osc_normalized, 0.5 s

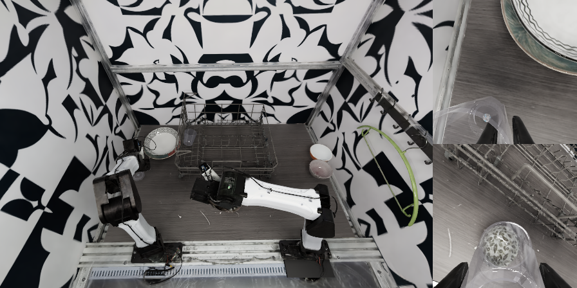R 185 42 232, 59 1 -81, 48 -81 34, 67. L 386 443 74, 44 21 -87, 19 -97 -14, 13. Camera -129 63 888, 63 -1 -78, -2 -100 0

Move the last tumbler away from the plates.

[0.103, 0.239, -0.286, 0.123, 0.085, 0.192, 0.36, -0.002, 0.002, -0.012, 0.003, 0.008, -0.002, 1.00]
